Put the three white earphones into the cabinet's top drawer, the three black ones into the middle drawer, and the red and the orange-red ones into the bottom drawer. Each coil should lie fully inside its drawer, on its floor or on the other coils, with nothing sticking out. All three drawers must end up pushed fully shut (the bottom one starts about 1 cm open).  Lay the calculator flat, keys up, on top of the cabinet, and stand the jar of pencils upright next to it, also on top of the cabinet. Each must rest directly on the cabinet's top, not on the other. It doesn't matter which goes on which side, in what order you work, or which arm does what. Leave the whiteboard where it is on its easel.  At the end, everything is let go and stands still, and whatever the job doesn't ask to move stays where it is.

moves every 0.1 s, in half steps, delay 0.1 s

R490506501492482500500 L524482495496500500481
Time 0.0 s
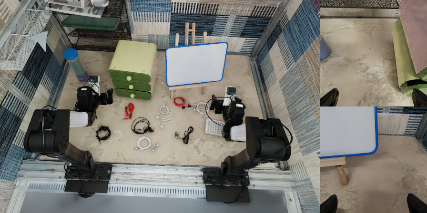C561 R584710375503531595600497498093 L432710385508547588600497493092

R482512499482464499500 L549464489492502500481
R470514500474446497500 L587428483486502503460
R456502504474430495500 L607398484482500503466
R442506499469420492500 L615400478476496505480
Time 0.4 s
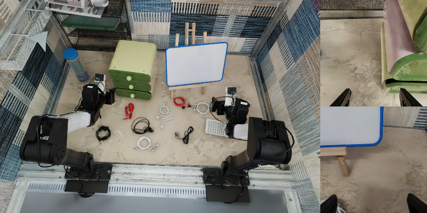C561 R584713376488541590599498515093 L446700383513548587599498486043

R437518489465416490500 L608422466466492506500
R435526480463414486500 L578468460462488510500
R438534473461414484500 L552492461465486512500
R440542467459414482500 L521512473472488510500
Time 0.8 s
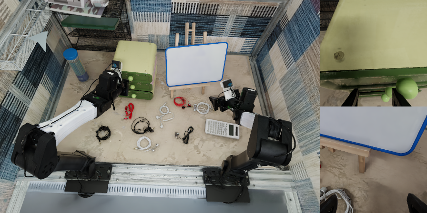C561 R578713378461555574586494550093 L464685380512557581599498486040

R444544461461414480500 L505516484482492505500
R446542457463416478500 L496512492490494503500
R445540453467416476500 L494504498496494502500
R443536451471422478500 L496498502
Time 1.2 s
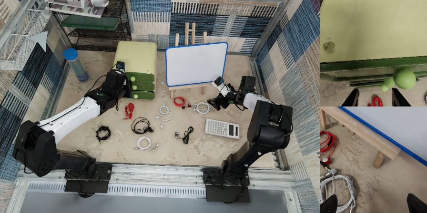C561 R573718379447571546561494579093 L465688378510563577599499488040

R451532451475428479500 L498496502
R470524456479452485500 L500494504
R484514463484470493500 L502492504
R492506468488484497500 L502494502
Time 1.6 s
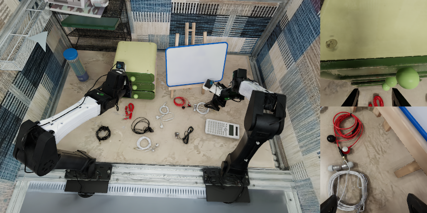C561 R568722376444579525537496593093 L465688378508563577599500490040

R493502478492490500500
R493500486494494500500
R493500488494496500500
R496500492494498500500
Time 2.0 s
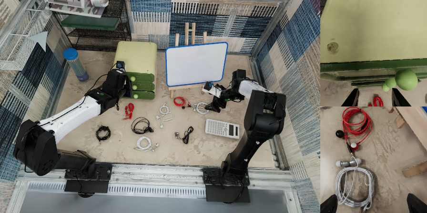C561 R568722373444580522534498594093 L465687378508563577599500490040

R496500496
R496500498
hold
hold
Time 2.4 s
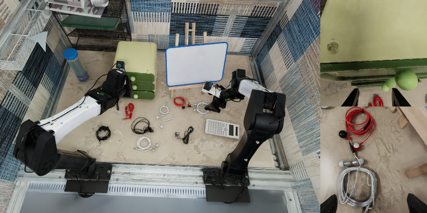C561 R567722373444580520533500595093 L465687378508563577599500490040

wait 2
R487512485495510488500 L507490478500498500500
R474522469491520476500 L514480455500494500500
R472538461489524475500 L535476452500490498500
R482536473495526476500 L548470461502484498500
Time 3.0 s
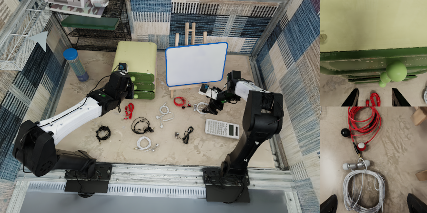C561 R562727367450585515535504594093 L470686373508564576599500489040

R504528500503522484500 L529478482502484498500
R513524511508518492500 L504494494500484500500
R511518515510512495500 L480510499496486502500
R507520512508508498500 L480510499496490504500
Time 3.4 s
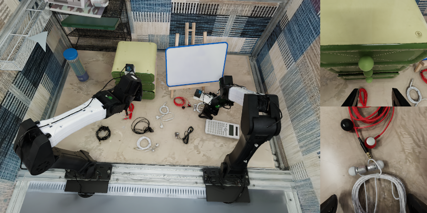C561 R562731366457589518541502591093 L476683370507562578600498492040

R504518506504506500500 L486508501498494504500
R504514502 L488504503
R504512498500504500495 L492502502
R504510496500504500495 L494502502
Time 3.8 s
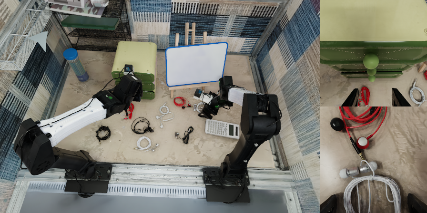C561 R563732367458588520542500591092 L475683370505563578600500494040

R504508494500504500494 L494502502
R504508494500504500494 L496500502
R504508494498504500494
R504506492498502498494
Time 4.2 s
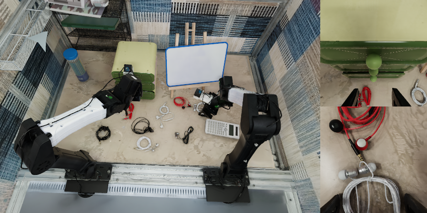C561 R562732368457588521543500590083 L474684370504563577600500495040

R506506492498502498494
R506504492498502498494
R506504492498502496494
R506504492498502496494
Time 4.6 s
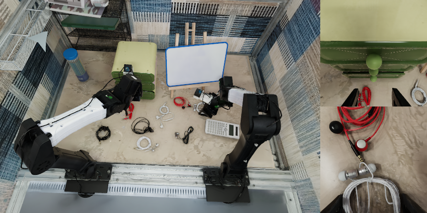C561 R562732368456587521543500590075 L474684370504563577600500495040

R508504492498502496494
R506504492498500496494
R506504492498500496494
R506504492498500496494
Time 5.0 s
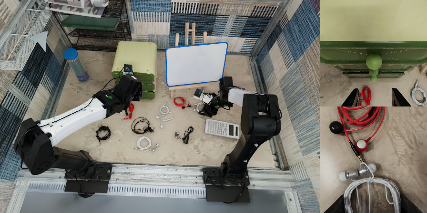C561 R562732368456587522544500590069 L474684370504563577600500495040

R506504492498500496495
R506504492498500496495
R506490492498500496507
R508476492
R509448487
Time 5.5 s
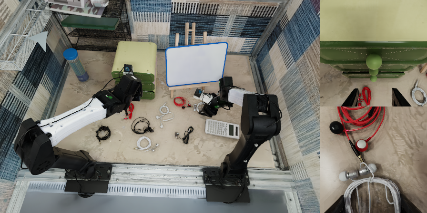C561 R562732368457587522544500590069 L474684370504563577600500495040

R511418489498502498500
R472384502498510506500
R433358518503518512500
R387364516501526518500
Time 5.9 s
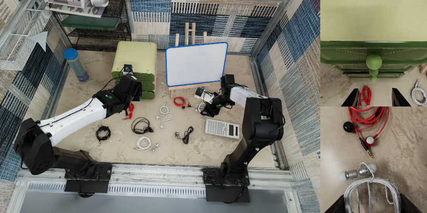C561 R561722366459589520547503588069 L474684370504563577600500495040

R356382506497530522500
R354404502495532522500
R360414508495532520500
R389420518501528518500
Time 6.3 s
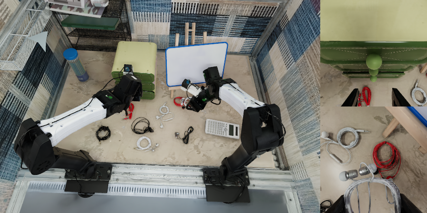C561 R538711363455587519554510583069 L474684370504563577600500495040

R411422527507524516500
R449438529509520514500
R472450530509514510500
R485458527511508509500
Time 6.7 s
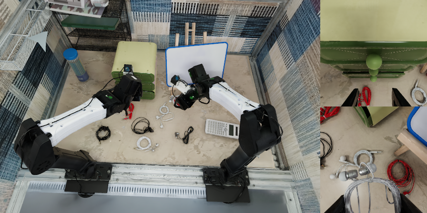C561 R528707363455587521561513578069 L474684370504563577600500495040

R485458527513504509500
R485460525513502509500
R485460525512500507500
R485462523512500507500
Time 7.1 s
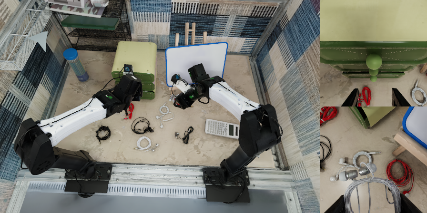C561 R528705364455586523563513577069 L474684370504563577600500495040

R489472517510498505500
R492486506506498504500
R496492498
R496494498
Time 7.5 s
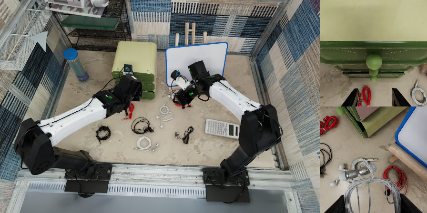C561 R527702367453584527563511577069 L474684370504563577600500495040

R496494496
R498496496
R498496496
hold
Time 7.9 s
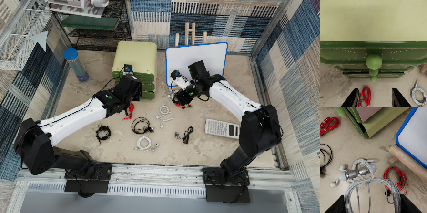C561 R527702367453584527563510577069 L474684370504563577600500495040

hold
R500504498
R500504498
R500504498
R500504498
R502504498
R502504498
R502504498
R502504498
R502504498
R502504498 L501502520
R502504498 L500506542
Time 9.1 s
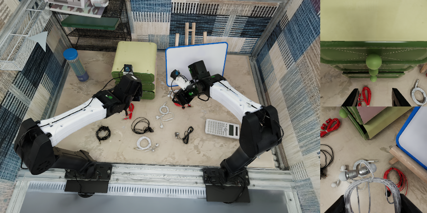C561 R526701367452583527562511577069 L474684370504563577600500495040

R502504498 L501506552
R502504498 L505508552
L510504540
L510500536
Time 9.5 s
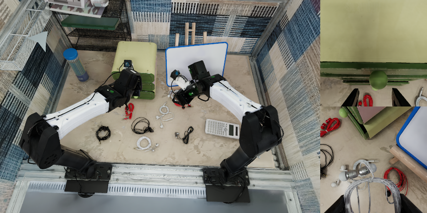C561 R526702366452584527562511577069 L473685378502564577600501496040

L509500524502502498495
L507502514500502498495
L506504506500502498494
L504504506500500500494
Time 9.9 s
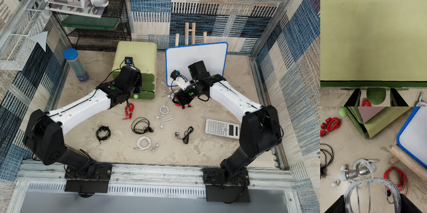C561 R526702366452584527562511578069 L474684381504563577600500495034

L502504506500500500494
L502504506500500500494
L502504504500500500494
L502502504500500500494
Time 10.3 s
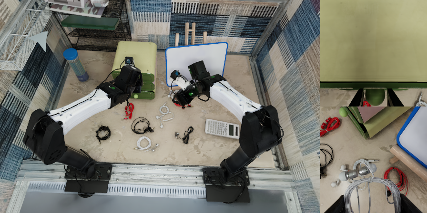C561 R526702366452584527562511578069 L474685381504564577600500495027

L500500504502500500494
L502498502502500498494
L502498502502500498495
L502498502502500498495
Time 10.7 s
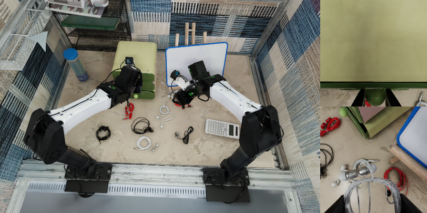C561 R526702366452584527562511578069 L474685381504564577600500495023

L502498502502500498507
hold
hold
hold
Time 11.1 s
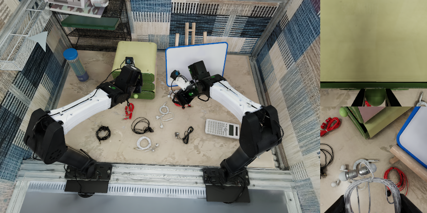C561 R526702366452584527562511578069 L474685381504564577600500495023

hold
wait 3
L499498490
L499500478
L497500448
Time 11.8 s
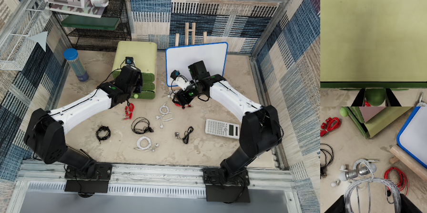C561 R526702366452584527562511578069 L474685381504563578600500495023

L492502420
L488504394
L486504383494498504500
L485504381494498504500
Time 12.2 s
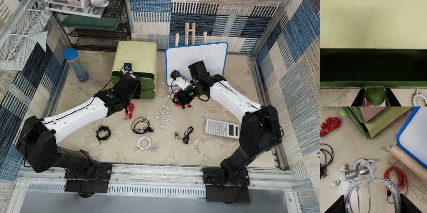C561 R526702366452584527562511578069 L474685370505561579600498495023

L485504381494498504500
L484504387494498504500
L480504395494498504500
L479504413496496504500
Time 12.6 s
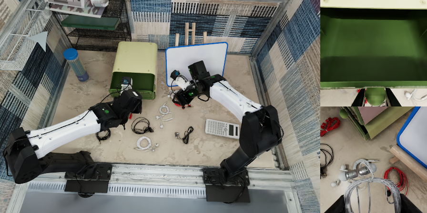C561 R526702366452584527562511578069 L474686354506562578600498494023

L476504429496496504500
L477502453498496506500
L476502471498496506500
L477502481498496508500
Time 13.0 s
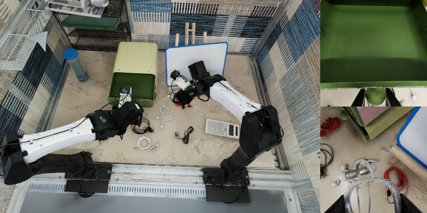C561 R526702366452584527562511578069 L474686347507563578600497494023

L477500485498496508500
L477500485498496508500
L477500485498496508500
R492472500500502500500 L477500489498496508517
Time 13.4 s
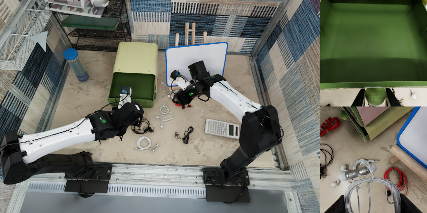C561 R526702366452584527562511578069 L474686346507563577600497494023

R484442501502504502500 L480500493500496508517
R464390500506510502500 L482494473498496508510
R444346503512514501500 L489492449496498508500
R418334496514518501500 L506512420482492507500
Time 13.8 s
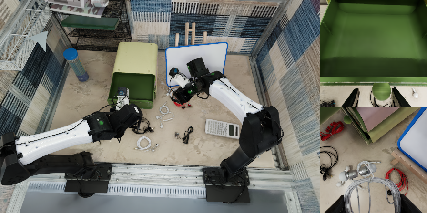C561 R521691366452583528563510577069 L472685342505563578600498495039

R405346487512522497500 L513532405470478504500
R381410484504526494500 L525584403456466504526
R363474491497530490500 L529626404448456507526
R358532506493532484500 L529654412446454505535
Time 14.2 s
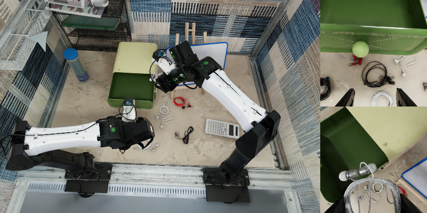C561 R499666364449577538564505576069 L480692328499573568600498503064

R361550518495534484500 L534650418446456497522
R391532526501532488500 L530622432455464490512
R419510528506530492500 L529600442463470490500
R465498522506524496500 L518564459474482493500
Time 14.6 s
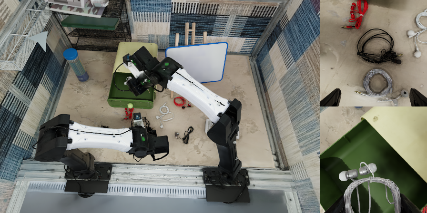C561 R477674364458582539571502571069 L486711319490585552598498522086

R491496519504520496500 L506542470480490499500
R507506510502514494500 L497524480486496503500
R503504510502510496500 L491520484488498507500
R499504510504508498500 L489518487490500509500
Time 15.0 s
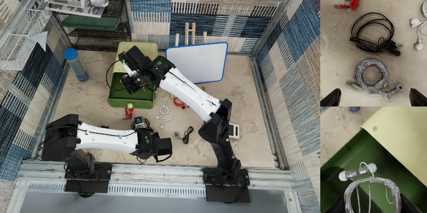C561 R476672365461582542574501567069 L488714317491588547596495527086

R497504510504508498500 L489518487490502509500
R494504508502506500500 L489516489492502508500
R494504506 L487512491494502508500
R496502500 L490508495496502506500
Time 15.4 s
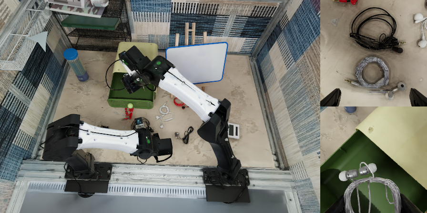C561 R476673366463582544576500565069 L488716316490589544596497527086

L490504497498502506500
R498496500 L490502499
R498498500 L492502500
L494502500
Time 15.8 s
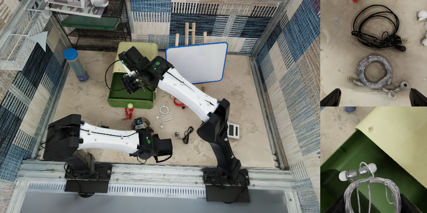C561 R476673366463582544576500564069 L487716315489589544596499527086

hold
hold
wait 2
R486516503490506509500 L503520512
R476534505479512517500 L503540524500504500500
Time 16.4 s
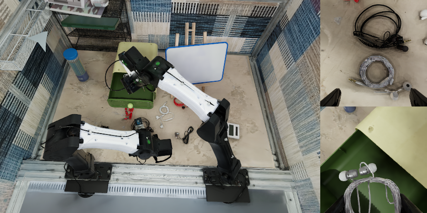C561 R476673366463582544577500564069 L486717315488589544597500526086

R464552506467518526500 L506556528
R460566508460520530500 L514560529502502494500
R462566508459520528500 L521548521501502490500
R468562508461518528500 L525536517503500490500
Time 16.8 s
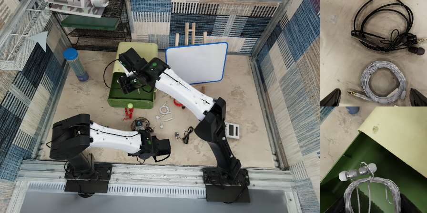C561 R470680366456582536581518556069 L484727317485589543597505523086

R470552506467516526500 L525526513503500488500
R472548504471514526500 L521524513503498490500
R478532503481510519500 L515516511504498492500
R486522503487506513500 L515508511502496492500
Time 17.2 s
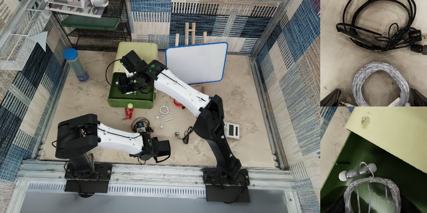C561 R467686366451582530582532547069 L486730317487589544597503522086

R494510504492502508514 L512506507500496492495
R498508504494500504512 L508506508500496494495
R502512502494500502507 L508504506500496494494
R502514500 L506504506500496494494
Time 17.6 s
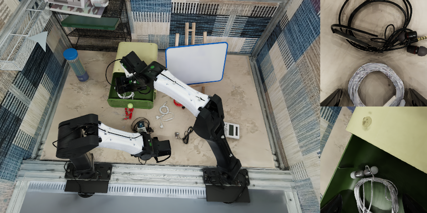C561 R464686366448580529581537545081 L487730318489589544598501522081

R514500497 L504502504500496496494
R524482493498500496500 L502502504500498498494
R533458488507494488500 L502502502500498498494
R541434484517490481500 L502500502498498498494
